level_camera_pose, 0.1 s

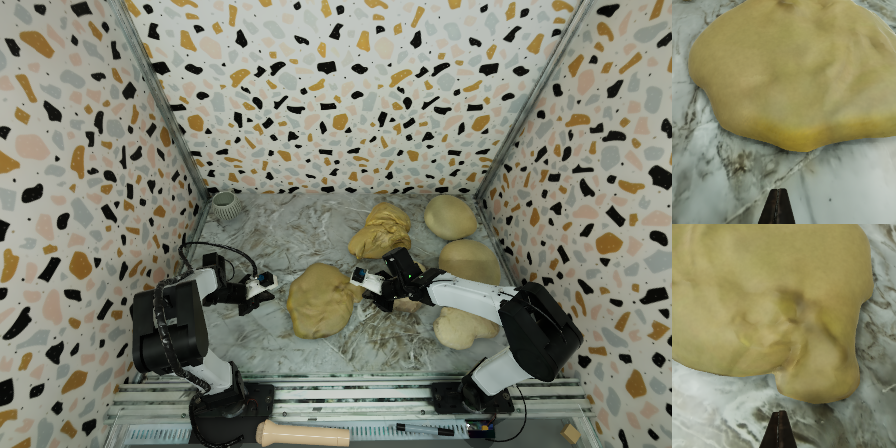R 104 809 391, -58 79 20, 28 -4 96, 0. L -183 814 387, 73 65 22, 24 6 -97, 0. Camera 878, 1 77 64, 100 -2 0
R526702348442579520528496596000 L454704347573565522524506403000

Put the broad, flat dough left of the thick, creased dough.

R526705353438577515524500597000 L455706341574564521528500404000
